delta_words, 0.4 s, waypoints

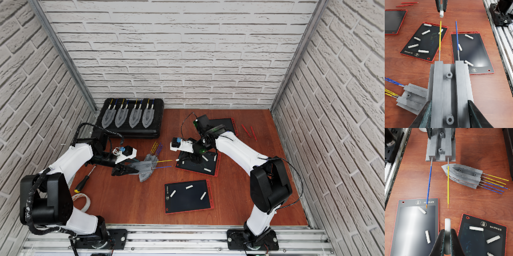R -40 734 420, -69 72 -6, -7 1 100, 5. L -239 754 392, 82 58 5, 7 -2 -100, 42. Camera 910, 1 78 63, 100 -1 0

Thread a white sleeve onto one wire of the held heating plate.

R left 11 up 1 tipaway 0 close 5 L close 42
